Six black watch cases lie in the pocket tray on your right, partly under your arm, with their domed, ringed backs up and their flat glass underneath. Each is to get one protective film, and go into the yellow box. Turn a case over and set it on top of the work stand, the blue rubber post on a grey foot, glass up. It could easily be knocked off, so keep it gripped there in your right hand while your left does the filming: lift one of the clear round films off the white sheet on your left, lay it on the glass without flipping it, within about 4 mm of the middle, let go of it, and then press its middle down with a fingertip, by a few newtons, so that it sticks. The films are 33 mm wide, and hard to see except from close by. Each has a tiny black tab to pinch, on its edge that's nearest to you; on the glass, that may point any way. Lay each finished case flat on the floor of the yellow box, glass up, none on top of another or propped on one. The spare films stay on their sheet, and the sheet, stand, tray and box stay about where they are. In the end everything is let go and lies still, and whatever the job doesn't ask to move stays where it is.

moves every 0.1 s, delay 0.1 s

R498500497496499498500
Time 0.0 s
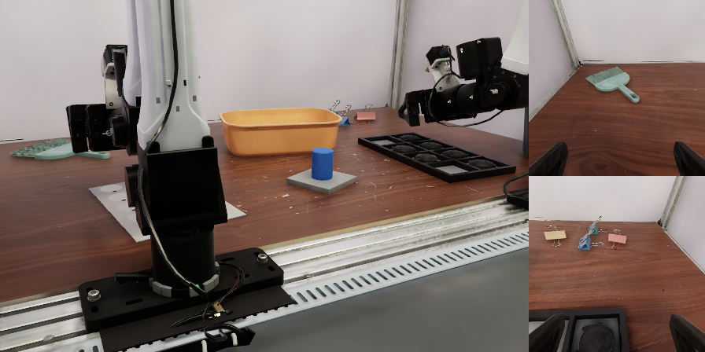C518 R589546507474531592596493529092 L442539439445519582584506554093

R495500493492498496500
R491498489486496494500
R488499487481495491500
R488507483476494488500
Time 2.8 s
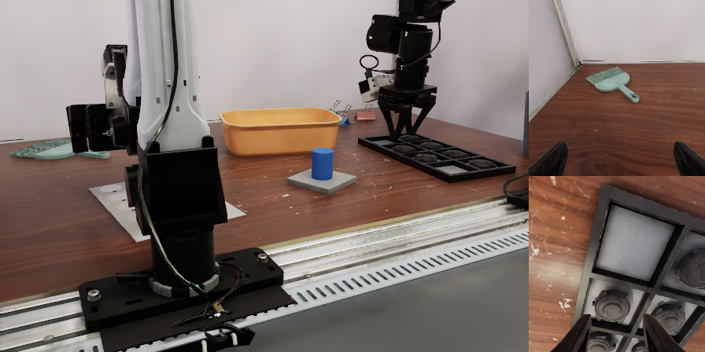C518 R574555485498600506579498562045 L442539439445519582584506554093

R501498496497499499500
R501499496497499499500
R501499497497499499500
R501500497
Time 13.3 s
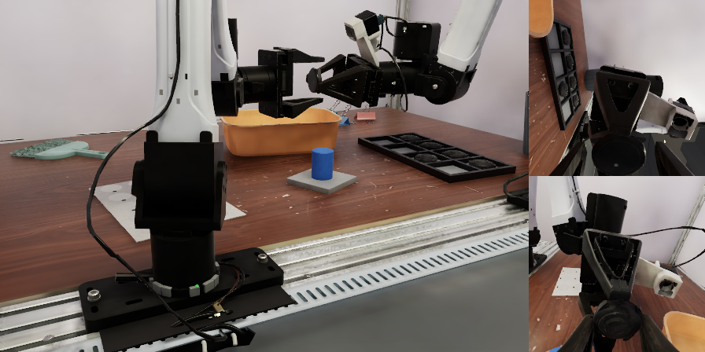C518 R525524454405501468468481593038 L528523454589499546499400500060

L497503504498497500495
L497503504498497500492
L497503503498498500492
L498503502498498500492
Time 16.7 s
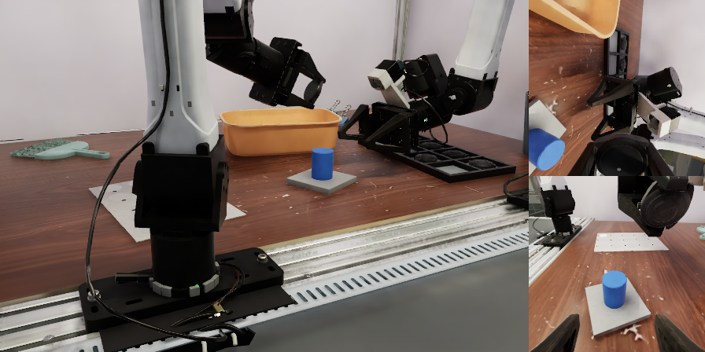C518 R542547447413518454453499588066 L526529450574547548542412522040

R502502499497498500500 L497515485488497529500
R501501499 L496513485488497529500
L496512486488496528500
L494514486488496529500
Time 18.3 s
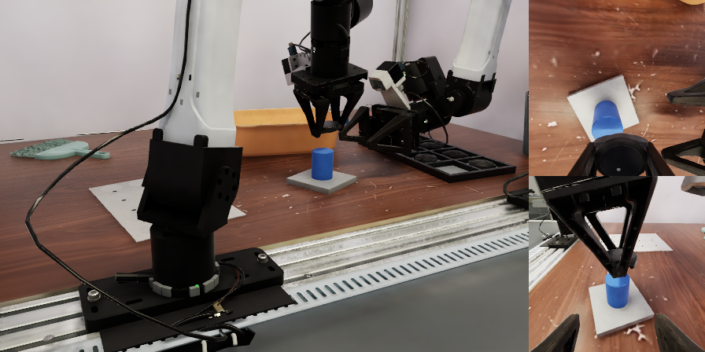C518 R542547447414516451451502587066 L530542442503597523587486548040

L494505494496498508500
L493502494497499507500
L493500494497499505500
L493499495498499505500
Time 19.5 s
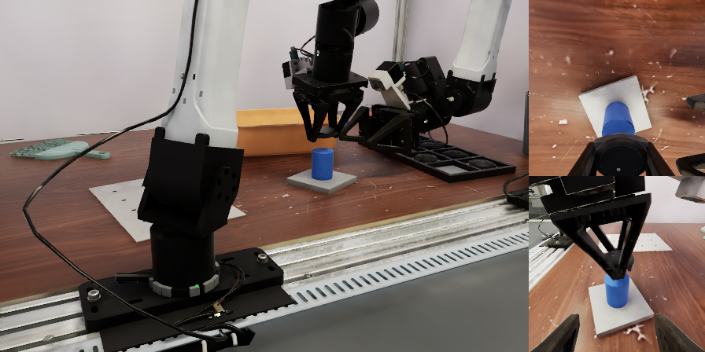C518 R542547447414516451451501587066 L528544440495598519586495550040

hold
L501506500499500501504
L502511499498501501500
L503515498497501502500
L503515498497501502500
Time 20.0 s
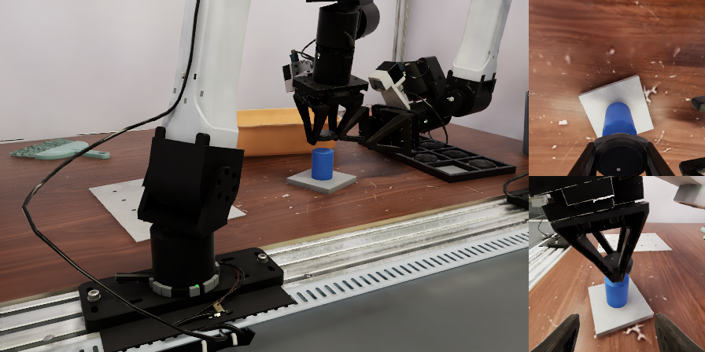C518 R542547447414516451451501587066 L528546440494598517586497550040

L502514499497500502500
L500513500
L500509500
L500506501
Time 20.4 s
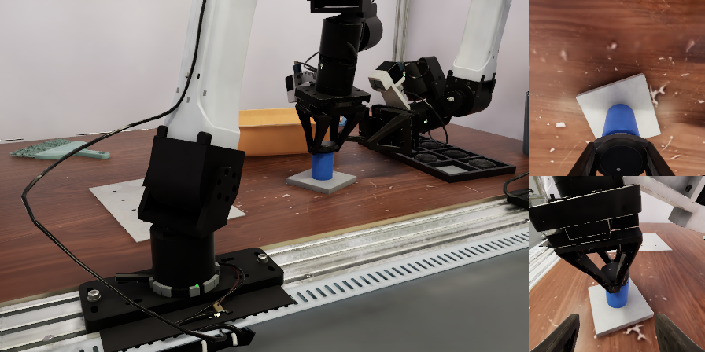C518 R542547447414516451451501587066 L529549439491599514587501550040

L500506501500500500526
L500506501500500500526
L500506500500500500517
L500505500
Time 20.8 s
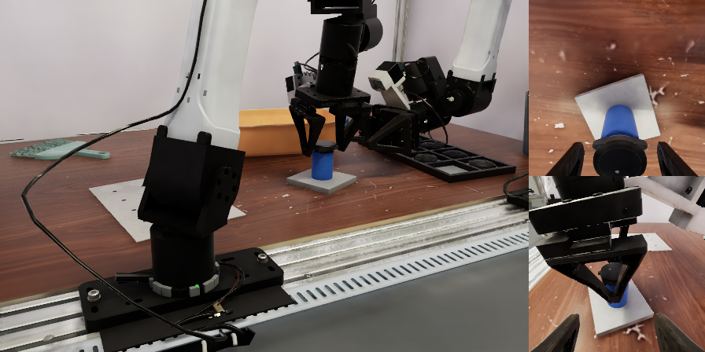C518 R542547447414516451451501587066 L529550439491599514587501550065

L499504499
L499504498
L499493499501500499500
L500482501504500497500
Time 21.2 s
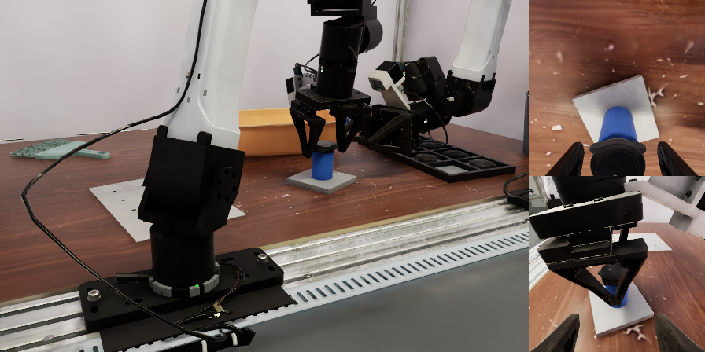C518 R542547447414516451451501587066 L529550440492599514587500550065

L499469501508500495500
L498457500512500493500
L485461492516499496500
L473473486518498501500
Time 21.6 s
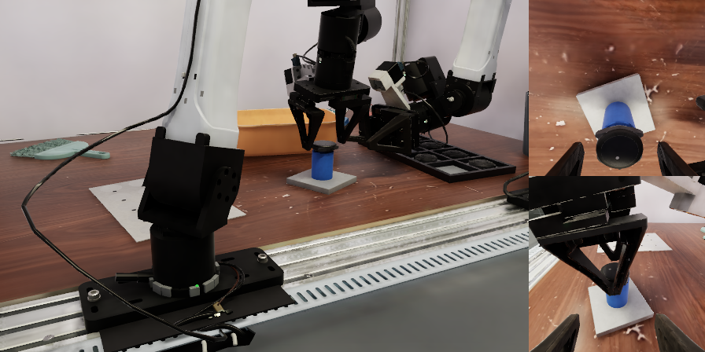C518 R542547447414516451451501587066 L528545439495598520587495550065

L468487483516498504500
L467493486516498506500
L467493488517497506500
L467493488518497506500
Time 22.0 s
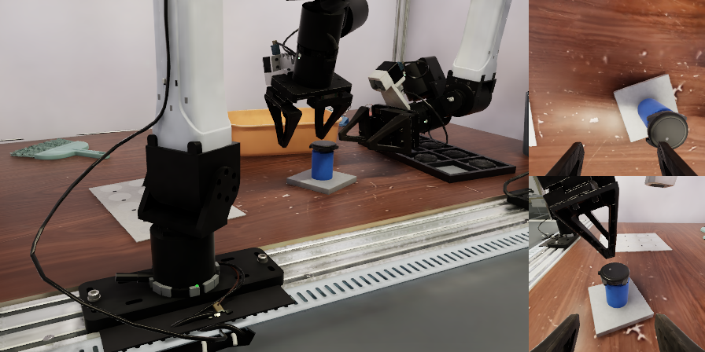C518 R542547447414516451451502587066 L518543431489594531586494551065

L466492488519498506494
L465492488519498506494
L466493489519498507488
R494501496 L465493489518498508488
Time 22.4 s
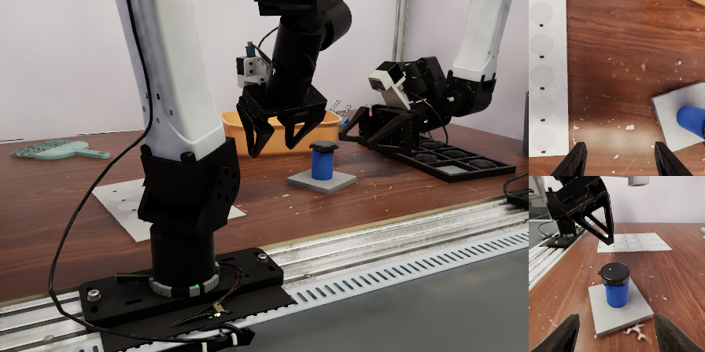C518 R542547447414516451451502587066 L506545423481588543585493552058

R488502492 L464494488518498508488
R483502491 L464495488517498508488
R478500489 L467503489518498509488
R476497491 L472510493517498509488
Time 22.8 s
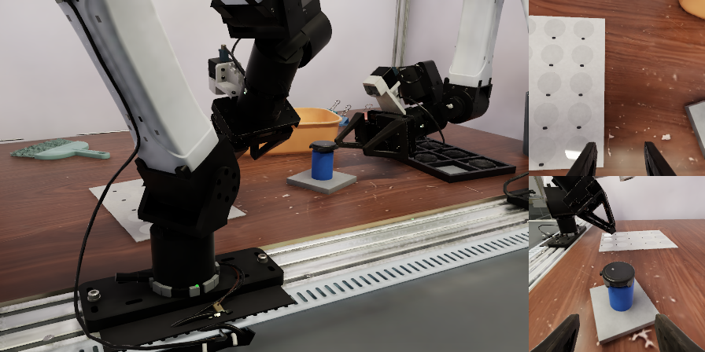C518 R539550444415517450450504587066 L494547416473580555584492553039

R475495493502501502500 L476513495515498508488
R480493498502502503500 L485505501513499505488
R481492501503502503500 L494502507513500503489
R484494501502502503500 L499502509511500501493
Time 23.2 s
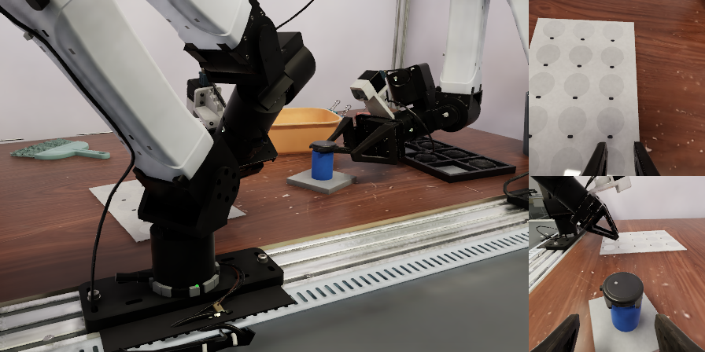C518 R534551440415518450450505586066 L486553412466571561583493555022

R485495499502501503500 L501506508509500501500
R487495499502501503500 L502504508508500501500
R488495500502501503500 L502502508508501500500
R490493501502501503500 L502499507507500500500
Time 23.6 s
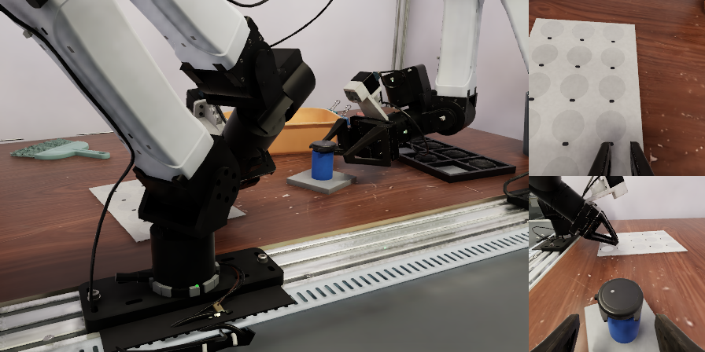C518 R531551439415518450450505587066 L486557412464567565584492554017

R489494501502501503500 L502496507506500499500
R488494499502501503500 L503492507505500499500
R486495498502501503500 L502493506505500499500
R487495498502501503500 L502494505504500500500
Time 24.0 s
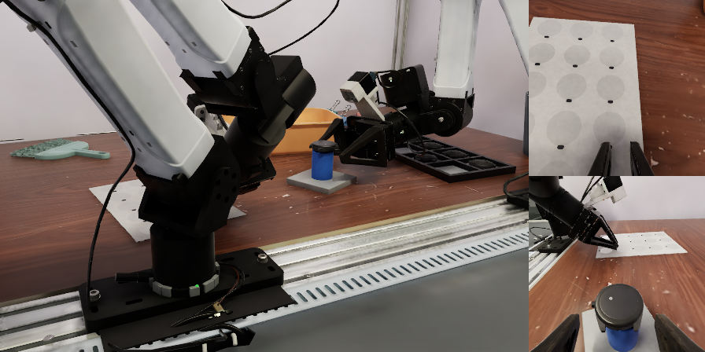C518 R530551438415518450450505587066 L486558413464566566584491554017

R490494501502501503500 L502494504503500500500
R492494503502501503500 L501496503
R493493503502501503500 L500496502
R494494502502500503500 L500497502
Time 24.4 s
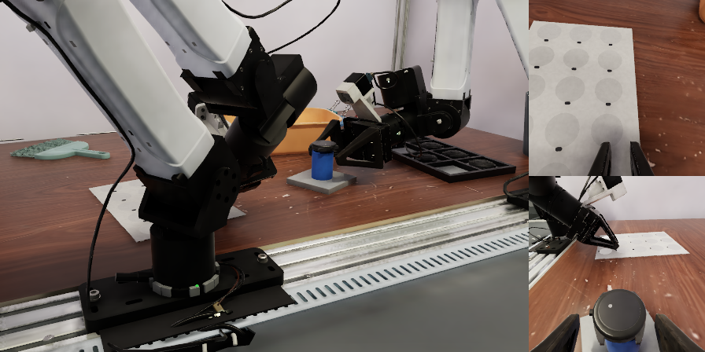C518 R528551438415518451451505587066 L486557413464565567584490554017

R494494502502500503500 L500498501
R495495501 L501498501
R497496501 L501498501
L501498501
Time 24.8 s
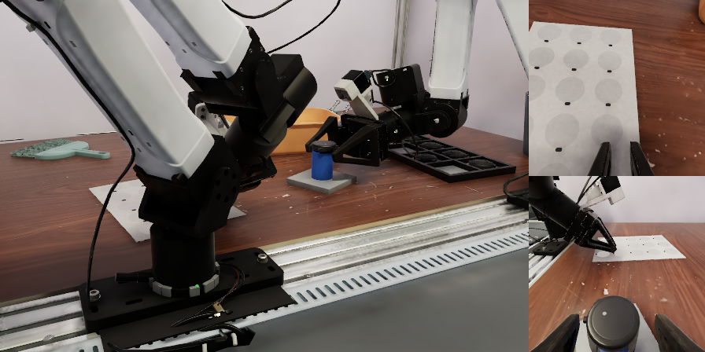C518 R527550438414517451451502587066 L486557414464564568584490554017

L500499501
L501499501
L501499501
L501499501
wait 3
R500500500500500500494 L498502501
R500500500500500500494 L495504501498500501500
R501500500500500500488 L496504501
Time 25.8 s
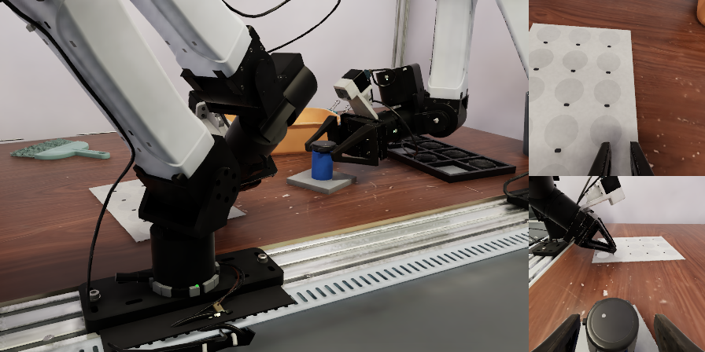C518 R527550438414517451451502587063 L486557414464564568584490554017

R500500500500500500488 L497505499
R500500500500500500488 L500506498
R500500500500500500488 L500507497497501500500
R500500500500500500488 L499509496496500500500
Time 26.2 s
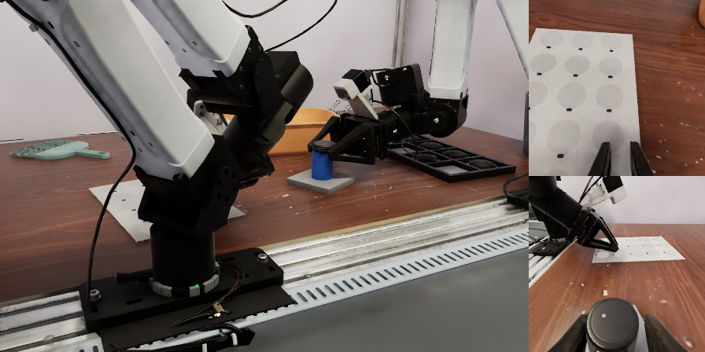C518 R527550438414517451451502587046 L485556415463563568584491554017

R500500500500500500488 L499509496496500501500
R500500500500500500488 L499509496496500501500
R500500500500500500488 L499508496497500500500
R500500500500500500494 L499507497497500500500
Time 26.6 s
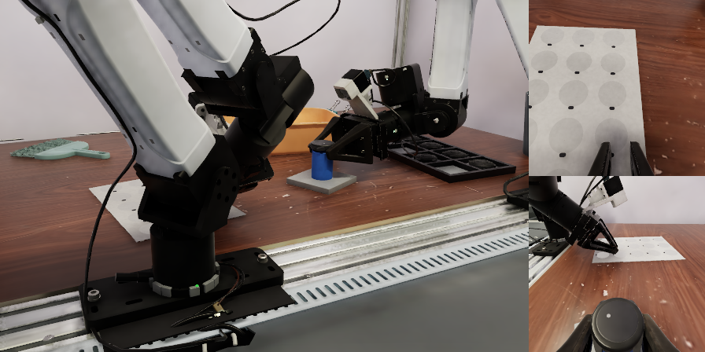C518 R527550438414517451451502587039 L484558414461565565584495554017

R500500500500500500494 L499507497
R500500500500500500494 L499508496497500500500
R500500500500500500504 L498509495496500501500
L498509495496500501500
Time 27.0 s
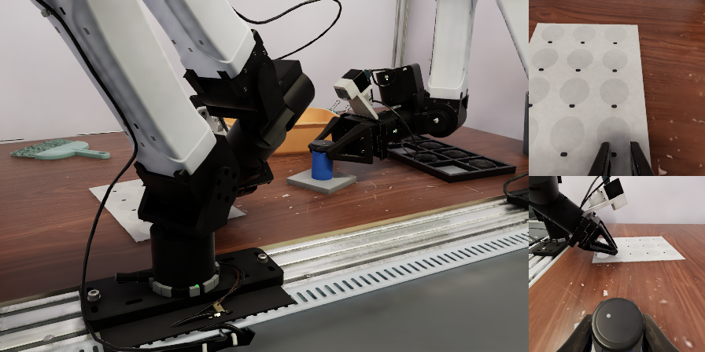C518 R527550438414517451451502587039 L484559413460566564584497554017

L498509495496500501500
L498507496497500500500
L499506496
L499505497
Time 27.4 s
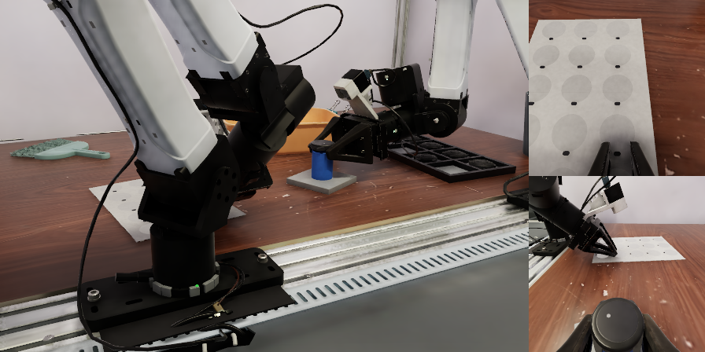C518 R527550438414517451451502587039 L484561413459567563584500554017

L499505497
L499505497
L499505497
L499505497
L500505497
L499505497
L499504497
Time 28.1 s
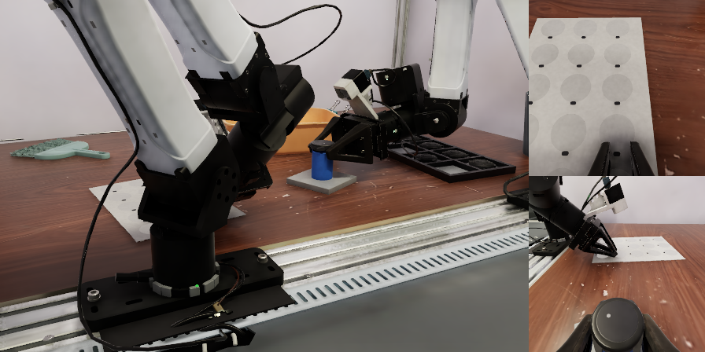C518 R527550438414517451451502587039 L484561413460567562584500554017

L499502497
hold
hold
R500501500500500500506 L500500499500500500495
R500502500 L500500500500500500495
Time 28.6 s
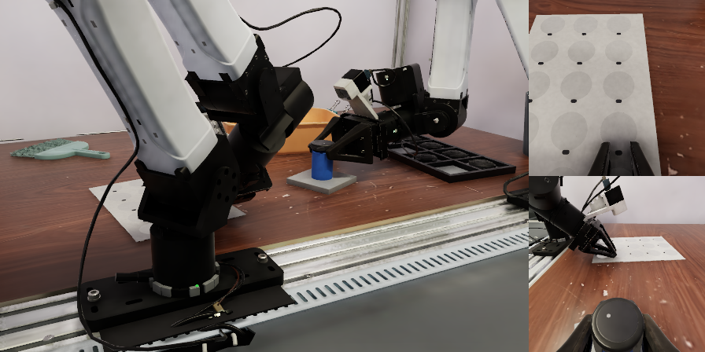C518 R527550438414517451451502587039 L484562412460568562584500554016

R500502500 L501500500500500500494
R500502500 L501500501500500500495
R500502500 L501500501500500499495
R501502500 L501500501500500499495
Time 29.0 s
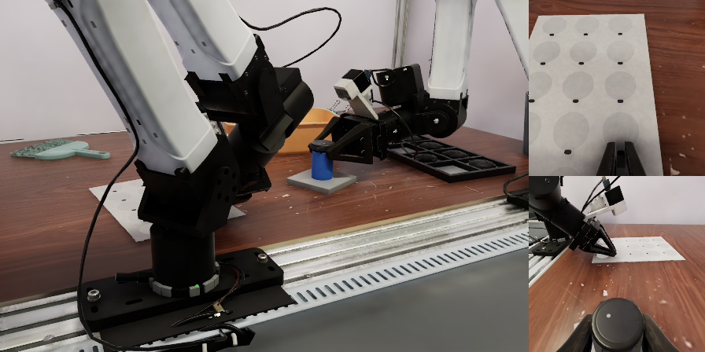C518 R526550438414516451451501587039 L483562412459567562584501555007

R501502500 L502500501500501499495
R501502500 L502500501500500499495
R501502500 L501498502501500500495
R501502500 L501496502501500500506
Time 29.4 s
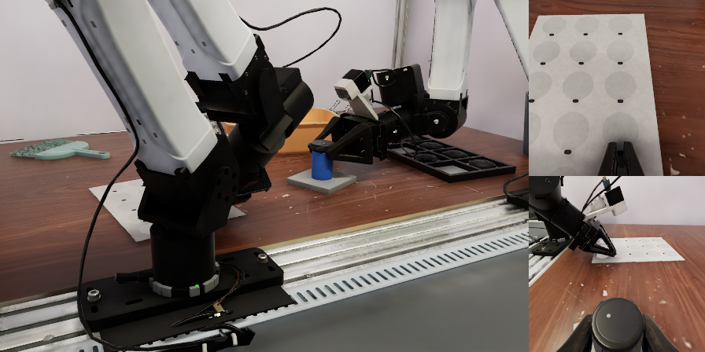C518 R526550438414516451451501587039 L483562412459567562584501555006

R501502500 L501494502
R501502499 L500492503
R501502499 L500491503
R501502499 L500489503
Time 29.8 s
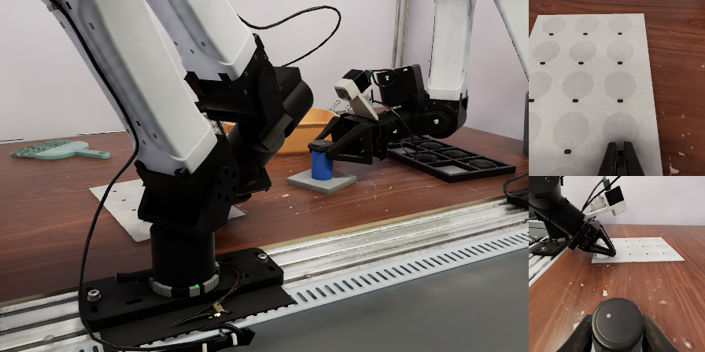C518 R526550438414516451451501587039 L483561412460568562584500554006

L500488504
R501502500 L500486504
L500488504
L500491504
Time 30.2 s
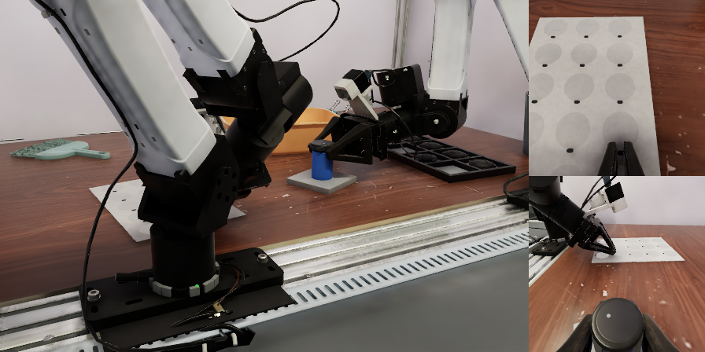C518 R526550438414516451451501587039 L483560412460568562584500554006

R500502499 L501485506505500498500
R500502499 L503478509510500495500
L508466513515502492500
L511460515518504490500
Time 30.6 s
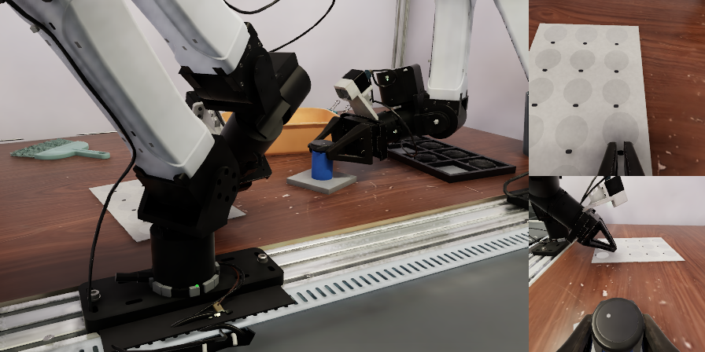C518 R526550438414516451451500587039 L484556413463566566584493554006

L518466514512512495500
L524471514505519501500
L530476514501524505500
L533477515499527507500
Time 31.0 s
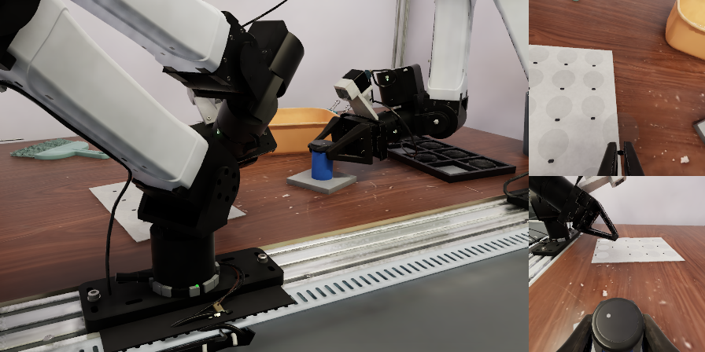C518 R526550438414516451451500587039 L489548417475560576588482544006

L536475515500529506500
L537474515501530506500
L538473516501530506500
L538473516501531506500
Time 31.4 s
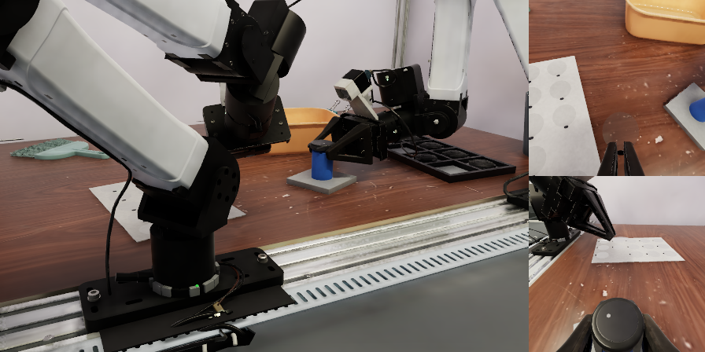C518 R526550438414516451451501587039 L497544419492562578598489519006

L538473516501531505500
L537472516502531505500
L538471515503531504500
L539471515503531504500
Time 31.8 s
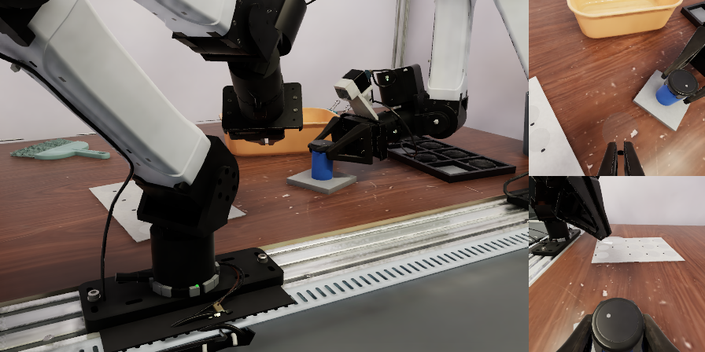C518 R526550438414516451451501587039 L507540422510565575599495491006

L539473519504531503500
L539476524504531502500
L537481529505529501500
L535482530507526499500
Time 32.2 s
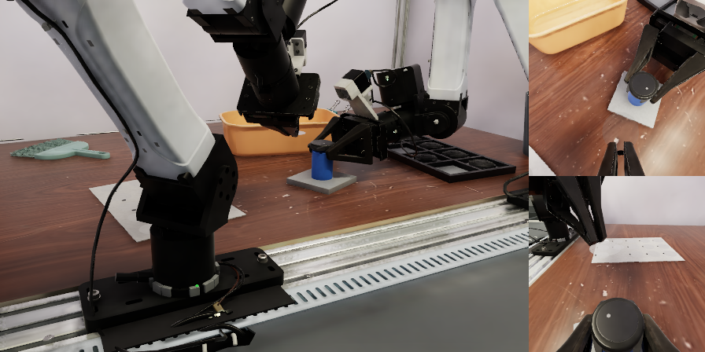C518 R526550438414516451451501587039 L516538427526570566593499464006

L531482529508523497500
L525481524509518496500
L520484520509513496500
L516488516509510496500
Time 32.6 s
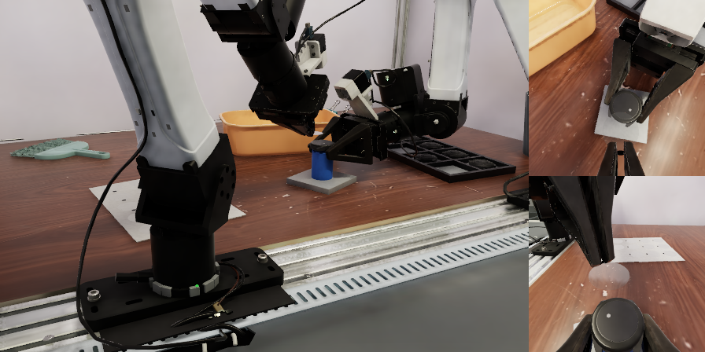C518 R526550438414516451451501587039 L522540432538571559585499447006

L512491514508507497500
L509493513507505497500
L508495511506504497500
L507498510505503498500
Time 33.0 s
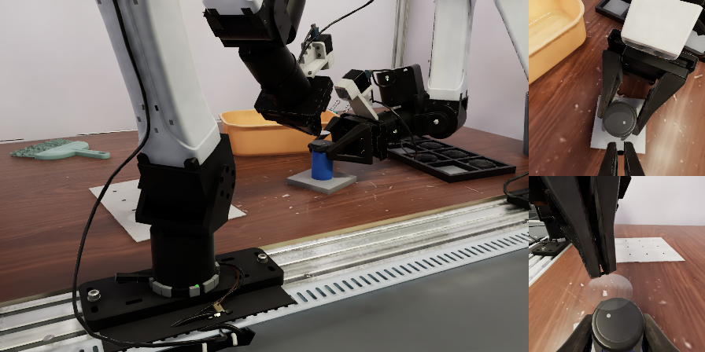C518 R526550438414516451451501587039 L525540435543569559581499442006

L506500509505503498500
L505501508505502498500
L504498507505502498500
L503495507504501498500
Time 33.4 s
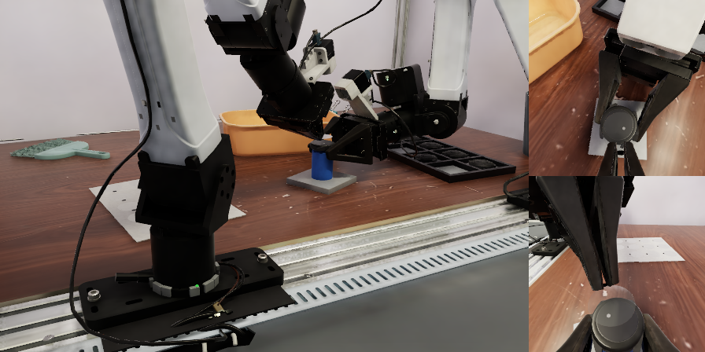C518 R526550438414516451451501587039 L526542435544568558580499440006

L503493507504501498500
L503493506504501498500
L503493506504501499500
L503493506504501499500
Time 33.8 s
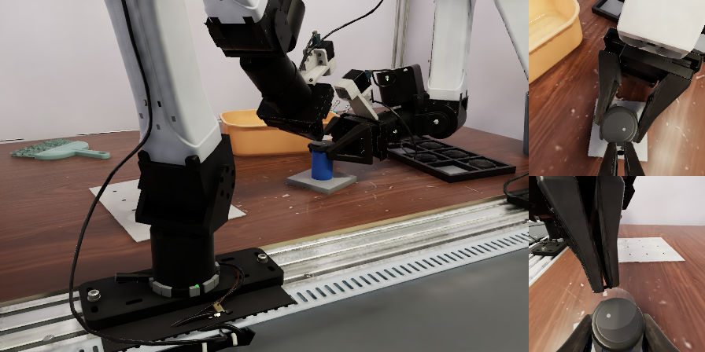C518 R526550438414516451451501587039 L526542436544568559580499440006

L502494505503501499500
L502495504
L502496503
L501497502
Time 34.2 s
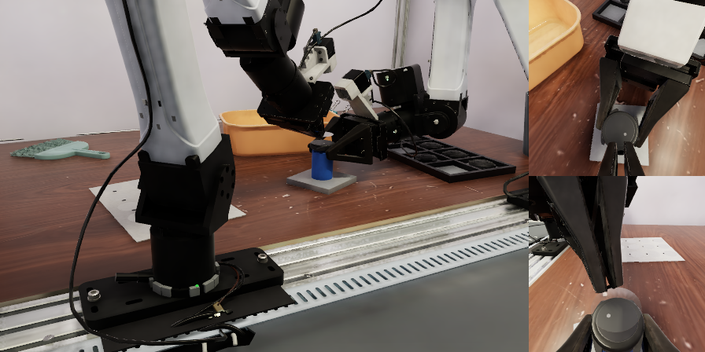C518 R526550438414516451451501587039 L526541437545566560580500440006

L501498501
L501498501
L501498501
L501498501
L500498501
L501498501
L501498501
hold
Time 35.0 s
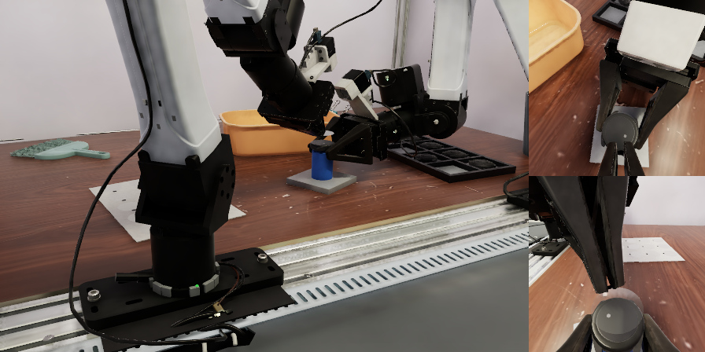C518 R526550438414516451451501587039 L526541437546565560580500439006

hold
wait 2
L500504500
L499507500498500501500
L499508501
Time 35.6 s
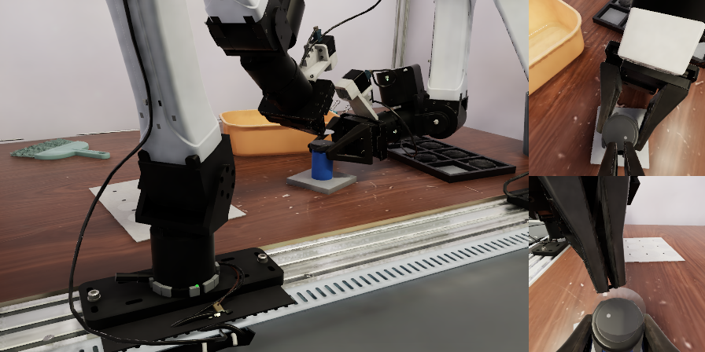C518 R526550438414516451451501587039 L526541437546566560580500439006

L499509500497500501500
L500508500
L500505500
hold
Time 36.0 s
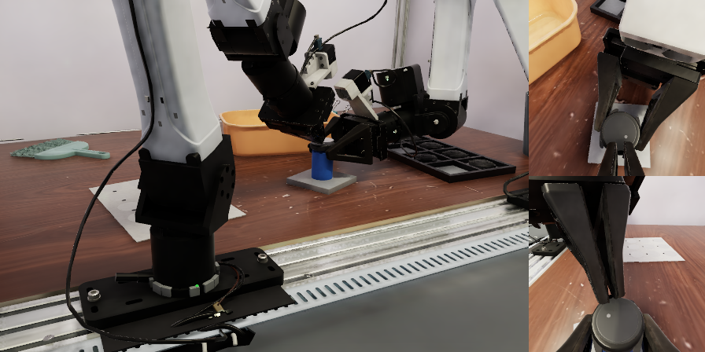C518 R526550438414516451451501587039 L526544437545568558580500439006

hold
hold
hold
hold
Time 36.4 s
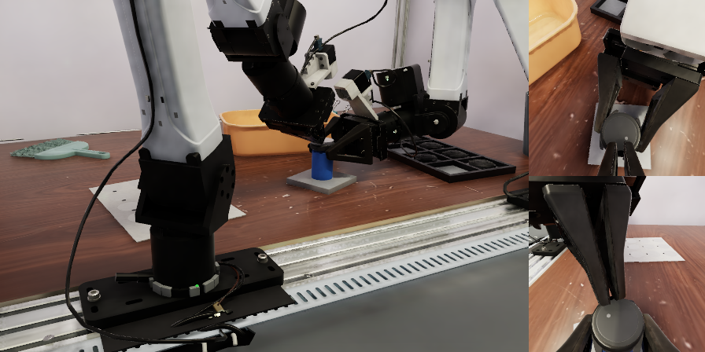C518 R526550438414516451451501587039 L527544438545568558580500439006

L499502499
L499502499
L499502499
L499502499498500501514
L498502499499500501512
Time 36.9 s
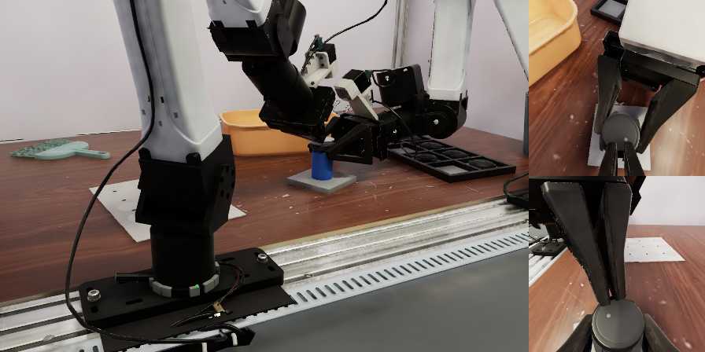C518 R526550438414516451451501587039 L527544438545567559579500439008

L498502499499500501508
L499502499
L499502499
L499502499
L500499499
